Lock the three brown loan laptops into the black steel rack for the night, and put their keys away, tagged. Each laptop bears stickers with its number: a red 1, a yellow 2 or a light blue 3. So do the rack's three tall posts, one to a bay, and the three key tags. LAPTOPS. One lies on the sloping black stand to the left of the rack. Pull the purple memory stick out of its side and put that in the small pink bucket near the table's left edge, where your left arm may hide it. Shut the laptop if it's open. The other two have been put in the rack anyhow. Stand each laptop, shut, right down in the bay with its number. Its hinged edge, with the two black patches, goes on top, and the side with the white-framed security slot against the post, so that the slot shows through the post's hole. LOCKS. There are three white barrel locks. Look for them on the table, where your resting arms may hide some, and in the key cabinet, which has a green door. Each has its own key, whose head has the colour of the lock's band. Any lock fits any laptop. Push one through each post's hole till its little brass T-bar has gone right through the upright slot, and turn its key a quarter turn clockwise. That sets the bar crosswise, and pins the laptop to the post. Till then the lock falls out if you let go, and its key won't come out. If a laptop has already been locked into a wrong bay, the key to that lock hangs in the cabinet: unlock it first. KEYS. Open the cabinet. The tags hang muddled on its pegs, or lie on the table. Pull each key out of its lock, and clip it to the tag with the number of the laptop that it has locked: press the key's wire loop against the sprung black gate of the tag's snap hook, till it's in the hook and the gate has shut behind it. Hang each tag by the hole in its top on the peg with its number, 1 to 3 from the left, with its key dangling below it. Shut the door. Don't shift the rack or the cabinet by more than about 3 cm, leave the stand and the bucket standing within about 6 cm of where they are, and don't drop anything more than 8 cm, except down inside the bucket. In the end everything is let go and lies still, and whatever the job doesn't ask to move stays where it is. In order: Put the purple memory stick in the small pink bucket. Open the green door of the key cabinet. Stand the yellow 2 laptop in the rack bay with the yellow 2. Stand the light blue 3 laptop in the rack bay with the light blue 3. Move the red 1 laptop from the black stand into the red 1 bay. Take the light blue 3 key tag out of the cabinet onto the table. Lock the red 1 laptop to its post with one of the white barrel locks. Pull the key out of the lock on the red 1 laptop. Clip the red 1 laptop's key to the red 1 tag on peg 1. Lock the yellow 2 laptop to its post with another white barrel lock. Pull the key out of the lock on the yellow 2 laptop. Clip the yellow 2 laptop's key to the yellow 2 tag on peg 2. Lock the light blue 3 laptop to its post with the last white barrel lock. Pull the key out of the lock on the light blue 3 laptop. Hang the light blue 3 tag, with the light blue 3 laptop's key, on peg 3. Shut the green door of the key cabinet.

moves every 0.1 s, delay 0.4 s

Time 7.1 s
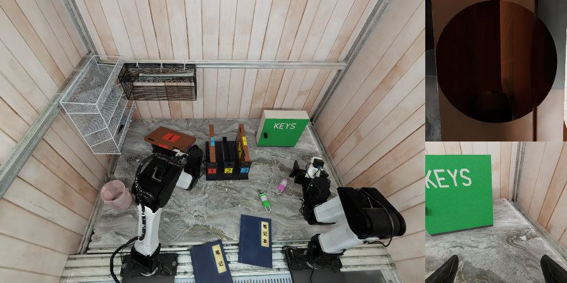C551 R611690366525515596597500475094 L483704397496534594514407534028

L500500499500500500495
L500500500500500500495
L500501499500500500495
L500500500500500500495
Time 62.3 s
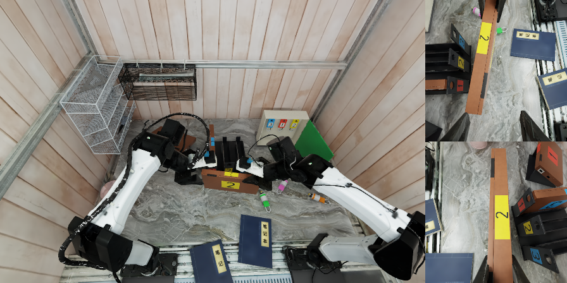C551 R533666334433572517514489598022 L496658331561579503501504400056

R494495487494494505490 L504496492496503498500
R496494489495496504490 L504496492496503498500
R497495492497497503490 L503497493496502498500
R498496495498498502490 L502498495497501498500
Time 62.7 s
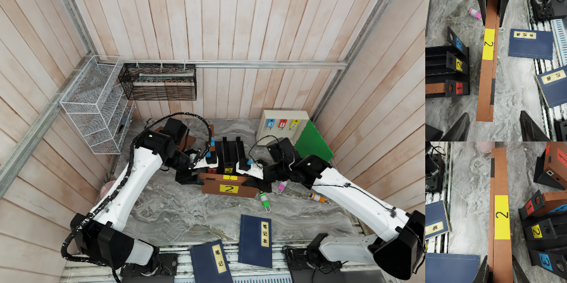C551 R531667331430571511510495599022 L496657331561580502498504400056

R499496497 L501499497
R499497499
R499497500
R500497501
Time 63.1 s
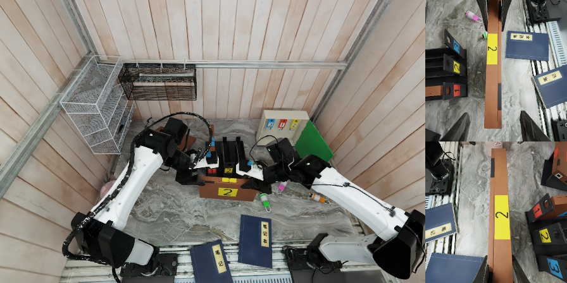C551 R530666329428569506507499600022 L497657329562579498496501400056

R500497501
R499497501 L503503501
R499497501 L505507501
R499497501 L512515501499500500500
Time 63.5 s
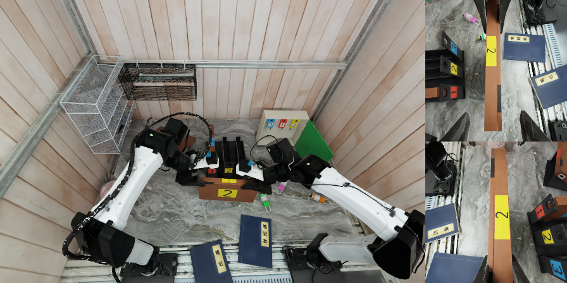C551 R530666328428569505507500600022 L498656329562578497496500400056

R500497501 L516523501
L514523502
L513521504
L511517506500497501500
L510517505500497501500
L508515505500497501500
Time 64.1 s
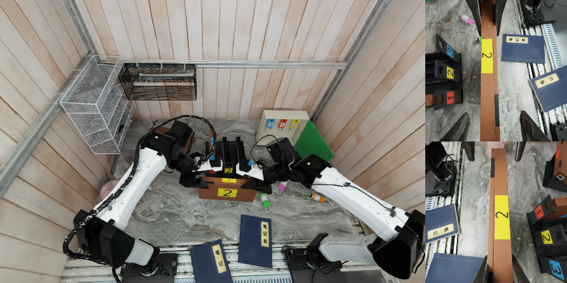C551 R530665328428569505507499600022 L502661327562578494493498400056

L506515505500497502500
L505515505500497502500
L505515505500497502500
L503515505500497502500
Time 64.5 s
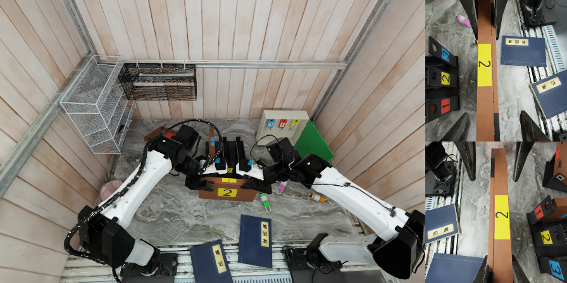C551 R530665328428569505507499600022 L505664328563577494493498400056

L502514505501497502500
L502513504501497502500
L501511504501497502500
L500509504501497503500
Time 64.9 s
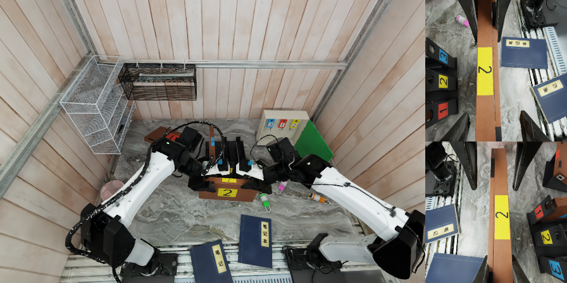C551 R530665328428569505507499600022 L507666328564577493493497400056

L498508504501497503500
L498508504501498503500
L497508504501498503500
L497508504501498503500
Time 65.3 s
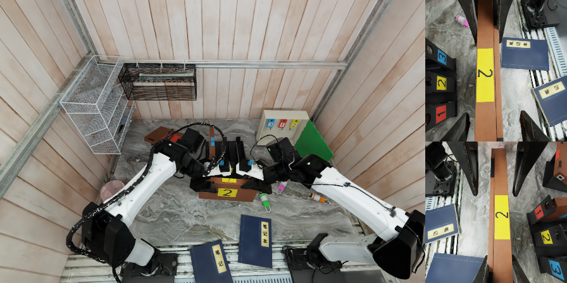C551 R530665328428569505507499600022 L508667328564576494494497400056

L497508503501498502500
L498506502
L499503502500499501460
L500499501501499500460
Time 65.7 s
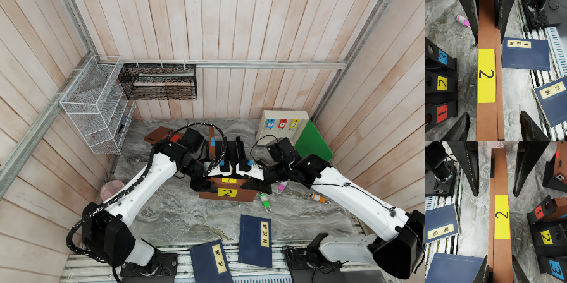C551 R530665328428569505507499600022 L508668328563577494494498400056

L500498501500500500462
L500498499500500500478
L500498499500500500478
L500498499500500500478
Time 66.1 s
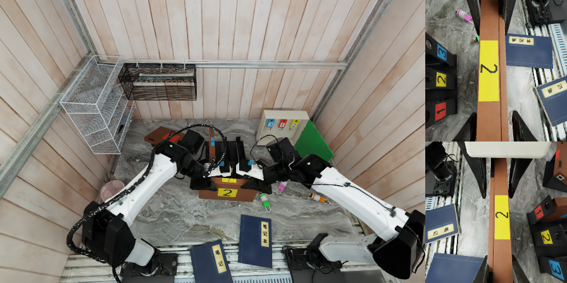C551 R530665328428569505507500600022 L508670329562578496496498400023

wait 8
R500500501501500500538
R500500501501500500538
R500502501500500500530
R506523497493502493500 L506493502501501495490
R508537495488503489500 L510490503502502492490
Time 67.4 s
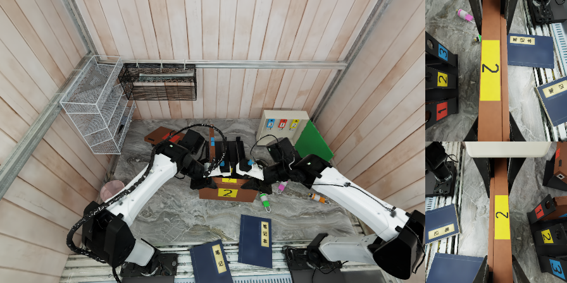C551 R530665328427568506507499600029 L508670329561579496496498400023

R508536495488503489500 L510490503502502492490
R509531495490503490500 L510491503502502492490
R513518496493503493500 L509491502502502493490
R515504497496503495500 L507493501501502495490
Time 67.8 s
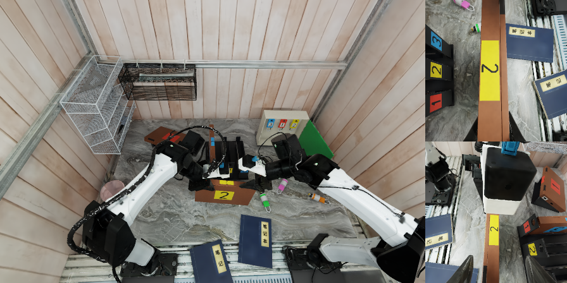C551 R528657330421561509504490599059 L505672328556582495498495400023

R521489498498502497500 L504495500501501497490
R527478497 L502497499
R532466497502502501500 L500498500
R535460494504502503500
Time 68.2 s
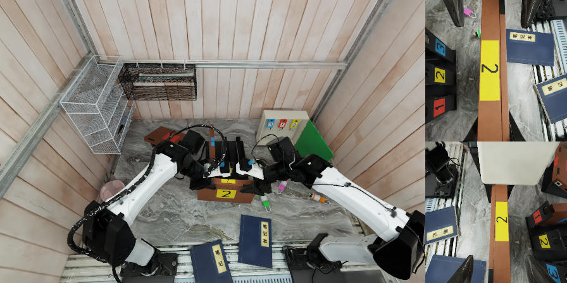C551 R530664328427568505506499600059 L507670329560580495496497400023

R535465491503505503500 L500494501501498499490
R534473491502509503500 L501490501501496499490
R531483492502514504500 L501478503502490498490
R530489495502518505500 L501467506503484498490
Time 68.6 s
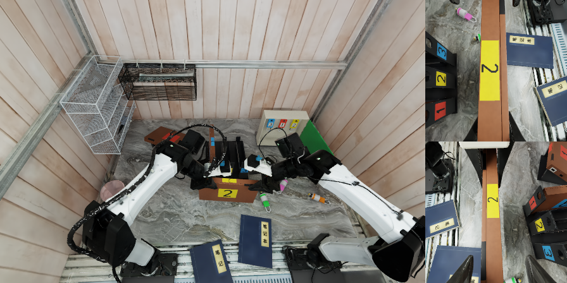C551 R540660330429570509512500599059 L508670329562579495496497400023

R529497497501521504500 L501453508505479497490
R528499503501523504500 L501445512506475497490
R518498507502518503500 L498459512506479499490
R518497509503519503500 L496463515504476500490
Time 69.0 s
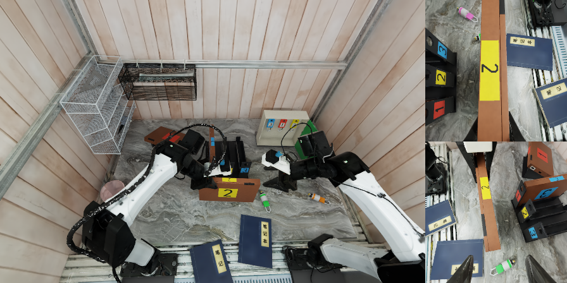C551 R552654329430568521526497597059 L508668329562578497502494400023

R521496511503520503500 L495465517504473502490
R528496511504525503500 L498464528505469502490
R532495511505527503500 L500461539507467500490
R530495511505527503500 L503470552508466499490
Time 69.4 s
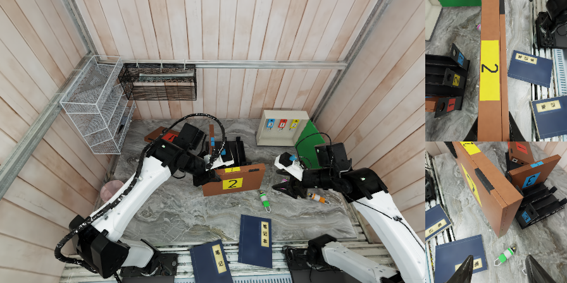C551 R559655328433567533543498590059 L510654329567574509518496402023

R529495512505526503500 L505482562508467500490
R524495512504522502500 L506491561508471501490
R523494512505520502500 L508491565511472501490
R523495512505520502500 L509484567514472499490
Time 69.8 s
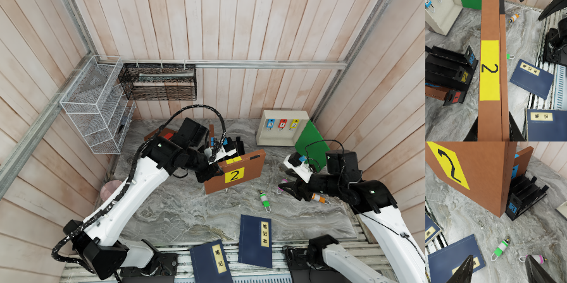C551 R568656329442565550564498577059 L512644333564574523539494408023

R522494510505519502500 L510476566516473497490
R522492510506519503500 L510472570518472496490
R524492511506520503500 L510471572518471496490
R523492511506519502500 L509472569518472497490
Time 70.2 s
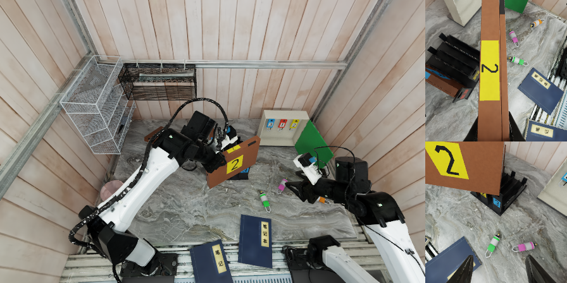C551 R575657329452564561577498563059 L514649343554579530557491419023

R525492510507520502500 L508474570518471497490
R527491511507522502500 L507474571518469498490
R525491510507520502500 L504472564519472498490
R525490510507520502500 L501473560519469498490
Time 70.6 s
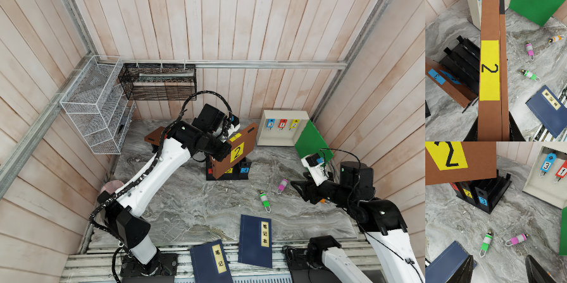C551 R581658330463563568587499549059 L519649357548578540571492430023

R526490510508521502500 L497475554518466498490
R523489509508518502500 L494477548518463498490
R518488509508515502500 L491480543518462498490
R512487509507510501500 L486483537518461499490
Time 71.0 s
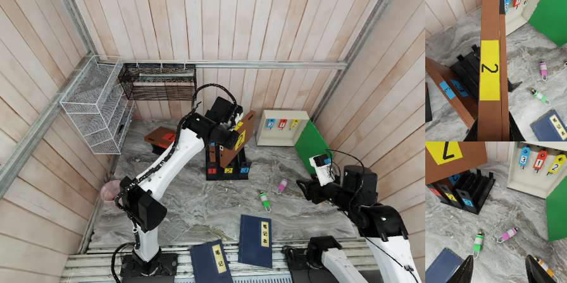C551 R587659331475562574594499533059 L524650369541577549582493443023

R508487508507507501500 L485482536519459499490
R506487507507505500500 L484479536520459499490
R504487507507504500500 L482477535521460500490
R503487507507503500500 L479478532520465501490
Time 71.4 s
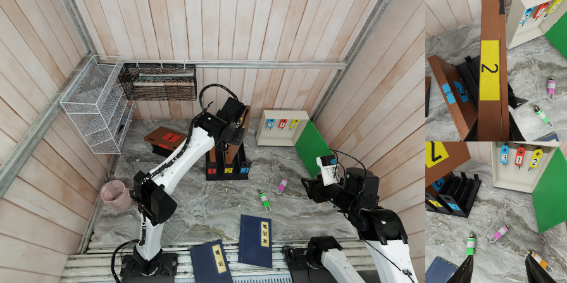C551 R592659331484561577598500520059 L526654374529577556592493463023

R503487507507503501500 L476480529518469503490
R502488506506502501500 L475482526517475505490
R501491504505501500500 L476482523516479506490
R501495503 L477484520515483507490
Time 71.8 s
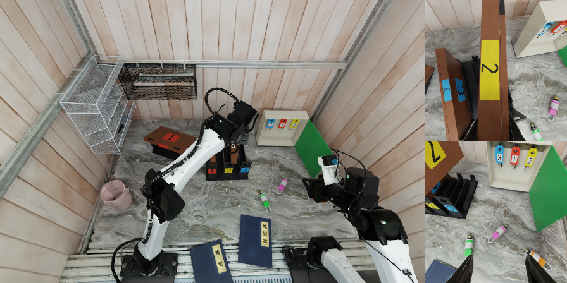C551 R593659332487561578599500517059 L529655378518575564598490484023

R501497501 L477485519515484507490
L478496517513485507490
L478507516510485508490
L478515514508486508490
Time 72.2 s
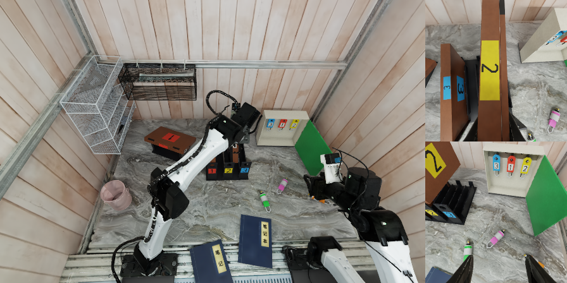C551 R594656333488556582599499515059 L528657379513576564599489493023

L479513511506487507490
L480512509506489507490
L480509507505490507490
L481509505505491508490
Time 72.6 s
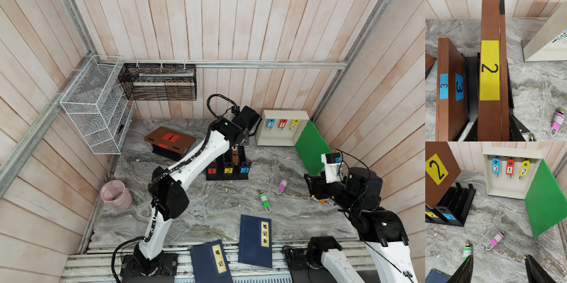C551 R594656333488556582599499515059 L528663379510577563599490496023

L481506504505491508490
L482505503504492508490
L481504502504492509490
L481504501504493509490
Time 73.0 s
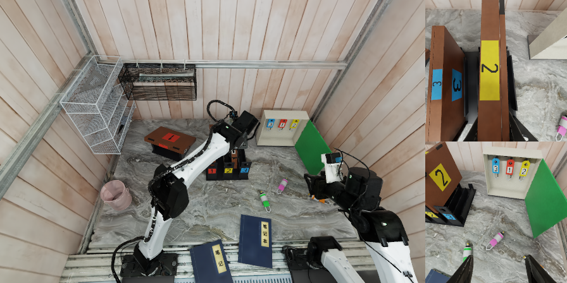C551 R594656333488556582599499515059 L527670380509579561599489499023

L482506500503493510490
L481507500503493510490
L481507499503493510490
L481507499503493510490
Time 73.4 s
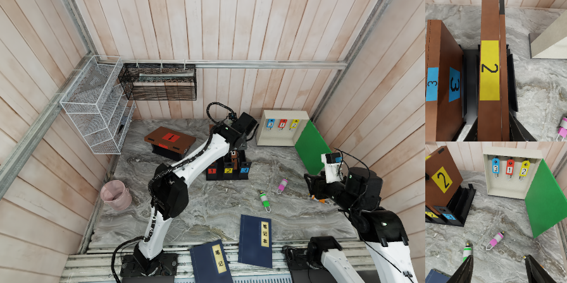C551 R594656333488556582599499515059 L527673381510580560599488500023

L481505499503493510490
L481502499503493511490
L481501498503493511490
L481501498503493511490
